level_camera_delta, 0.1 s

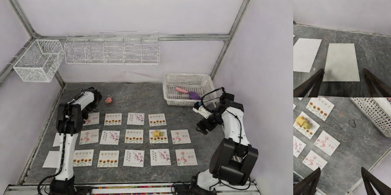R 312 741 413, -23 94 25, 75 1 66, 91. L -456 858 530, -78 60 -16, -20 -1 98, 91. Camera 883, 1 78 63, 100 -1 0

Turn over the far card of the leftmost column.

R500500500500500500501 L501505497498500500501
